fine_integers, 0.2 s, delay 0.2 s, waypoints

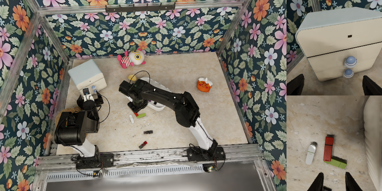R 270 59 77, 3 4 -100, 61 -79 -1, 32. L 371 351 101, 93 29 -23, 28 -96 -8, 92. Camera -151 41 994, 49 -2 -87, -6 -100 -1
26964,5860,7678,-29494,-10116,-661,3223,37094,35096,10095,-22765,-2502,-17815,9160

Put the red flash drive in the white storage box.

27297,7334,5912,-29989,-8377,-1608,3200,37099,35099,10110,-22759,-2503,-17821,9160
